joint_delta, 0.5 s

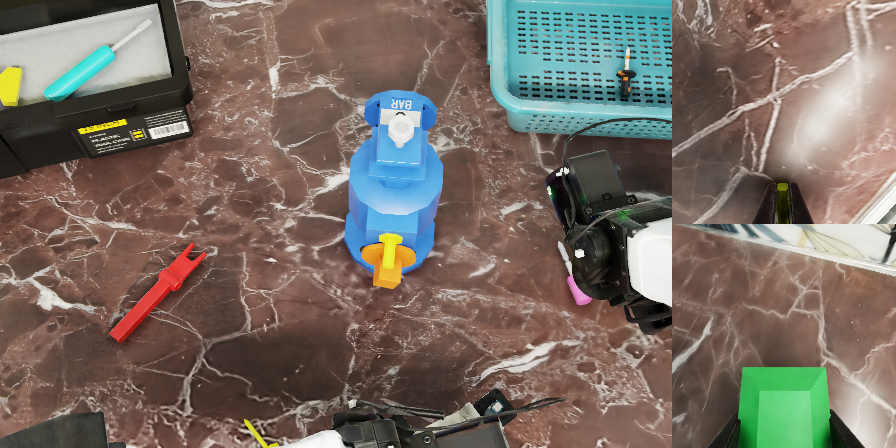R joints 13 98 51 -40 45 87, 298 -354 54, 19 -68 -71, -96 -27 0, 50. L joints -77 110 67 -33 -6 -21, 108 -71 18, 15 -21 -97, -82 -57 0, 9. Camera 7 -2 857, 41 1 -91, 0 -100 -1

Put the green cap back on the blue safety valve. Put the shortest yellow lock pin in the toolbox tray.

R554429550386497493458 L517399506399493505491
